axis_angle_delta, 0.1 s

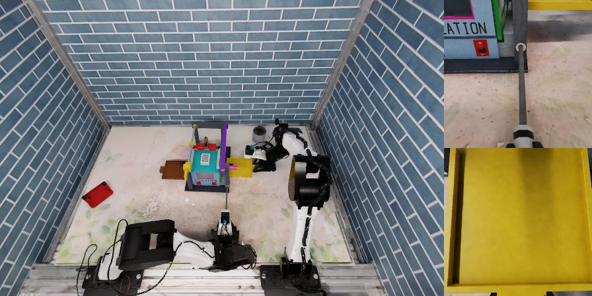R 408 -220 83, 2 59 -81, 100 -4 -1, 30. L 200 -89 36, 96 -5 -28, -5 -100 0, 14. Camera -120 -86 875, 63 1 -78, 0 -100 -2

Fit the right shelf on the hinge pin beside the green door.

right position: -0.5 0.0 0.1; rotation: -1.00 -0.04 -0.06 1.1; gripper: 0.0
left rotation: -0.48 -0.79 0.37 0.1; gripper: 1.1
